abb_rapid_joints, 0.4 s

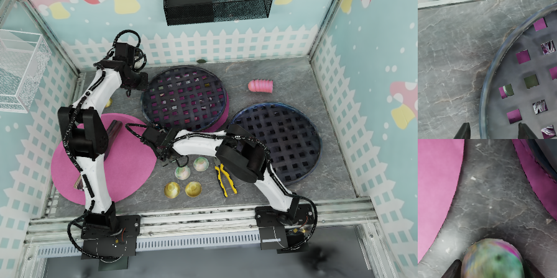R joints 62 125 90 -37 11 31, 262 97 14, 32 15 -94, 45 -89 1, 57. L joints -11 127 113 -47 0 0, 538 207 116, 48 -8 -88, -17 -99 0, 43. Camera -139 -50 899, 46 -1 -89, -6 -100 -2
T_ROB_R: MoveAbsJ [61.7,124.7,89.8,-37.3,11.2,31.4], vmax, fine, tool0;
T_ROB_R: g_MoveTo 56.8;
T_ROB_L: MoveAbsJ [-11.1,126.5,112.9,-47.1,-0.3,-0.3], vmax, fine, tool0;
T_ROB_L: g_MoveTo 43.2;

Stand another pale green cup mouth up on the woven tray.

T_ROB_R: MoveAbsJ [61.6,120.9,98.9,-50.8,11.4,30.8], vmax, fine, tool0;
T_ROB_R: g_MoveTo 45.0;
T_ROB_L: g_MoveTo 44.0;
